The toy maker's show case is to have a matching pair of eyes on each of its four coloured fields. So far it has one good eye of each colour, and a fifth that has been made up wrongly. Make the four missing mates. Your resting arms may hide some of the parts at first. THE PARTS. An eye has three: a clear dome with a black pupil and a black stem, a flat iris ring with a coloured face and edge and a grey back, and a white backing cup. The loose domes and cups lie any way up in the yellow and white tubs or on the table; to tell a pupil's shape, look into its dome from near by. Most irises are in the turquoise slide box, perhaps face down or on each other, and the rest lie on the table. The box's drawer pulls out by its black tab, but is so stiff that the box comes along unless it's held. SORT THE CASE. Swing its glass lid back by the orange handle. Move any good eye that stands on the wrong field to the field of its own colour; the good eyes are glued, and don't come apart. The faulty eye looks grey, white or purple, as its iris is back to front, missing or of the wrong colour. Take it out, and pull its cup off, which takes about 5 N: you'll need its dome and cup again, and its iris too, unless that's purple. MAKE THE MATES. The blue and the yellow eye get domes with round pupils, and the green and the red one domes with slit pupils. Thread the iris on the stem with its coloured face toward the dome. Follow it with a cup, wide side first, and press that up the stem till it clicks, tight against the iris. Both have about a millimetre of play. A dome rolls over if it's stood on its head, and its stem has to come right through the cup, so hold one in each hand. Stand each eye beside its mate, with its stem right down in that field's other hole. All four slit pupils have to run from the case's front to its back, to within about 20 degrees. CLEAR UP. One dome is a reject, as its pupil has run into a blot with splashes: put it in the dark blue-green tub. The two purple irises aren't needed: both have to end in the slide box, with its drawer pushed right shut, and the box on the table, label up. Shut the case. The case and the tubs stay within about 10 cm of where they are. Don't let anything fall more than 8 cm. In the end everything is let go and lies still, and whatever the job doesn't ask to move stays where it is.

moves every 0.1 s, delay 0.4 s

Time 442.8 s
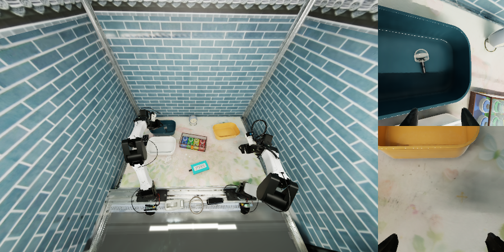C551 R608693353490582557598499519093 L436690402540576551588452503045

L500503500
L500503500
L500503500
L500503500
L500503500
L500503500
L500503500
L500503500
L500503500
L500503500
L500503500
L500503500
L500503500
L500502500
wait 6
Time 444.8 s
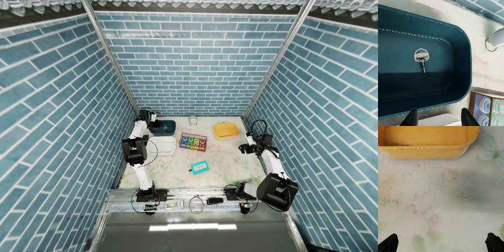C551 R608693353490582557598499519093 L436690402540577550588452503045

done
